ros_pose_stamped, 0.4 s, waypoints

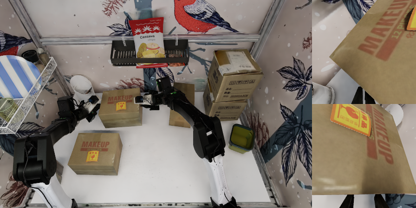R 513 16 189, 34 76 -55, 83 4 56, 26. L 508 247 178, 71 -58 -38, -70 -60 -39, 0. Camera -116 -43 909, 65 -2 -76, -4 -100 -1
right_pose: {position: {x: 0.5129, y: 0.0161, z: 0.1887}, orientation: {x: -0.516, y: -0.713, z: -0.465, w: 0.099}}
right_gripper: {position: 0.0265}
left_pose: {position: {x: 0.5083, y: 0.2469, z: 0.1779}, orientation: {x: 0.703, y: -0.444, z: 0.551, w: 0.068}}
left_gripper: {position: 0.0000}

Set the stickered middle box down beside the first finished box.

right_pose: {position: {x: 0.4907, y: 0.1357, z: 0.1558}, orientation: {x: -0.480, y: -0.716, z: -0.492, w: 0.118}}
right_gripper: {position: 0.0270}
left_pose: {position: {x: 0.4902, y: 0.2876, z: 0.1481}, orientation: {x: 0.621, y: -0.475, z: 0.612, w: 0.117}}
